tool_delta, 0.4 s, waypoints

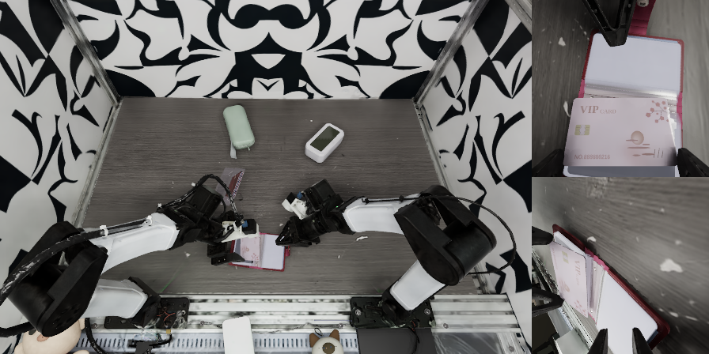R 53 814 275, -72 67 -15, 66 74 13, 18. L -64 803 265, 62 78 1, 3 -1 -100, 84. Camera 839, 1 86 51, 100 -1 0

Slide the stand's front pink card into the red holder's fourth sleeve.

R494525504491499509501 L501497507501501499496
